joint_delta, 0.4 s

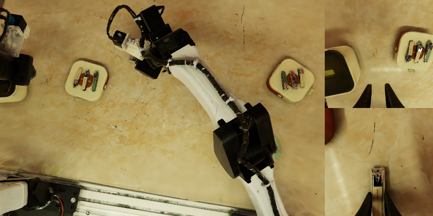R joints 41 147 126 -50 -13 -34, 412 96 16, 10 38 -92, 97 -26 0, 17. L joints 11 87 70 -62 2 11, 299 360 139, 18 0 -98, 0 -100 0, 19. Camera 150 0 767, 18 3 -98, 16 -99 0

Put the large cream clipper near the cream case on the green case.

R492382414471508521483 L500500500500500500501
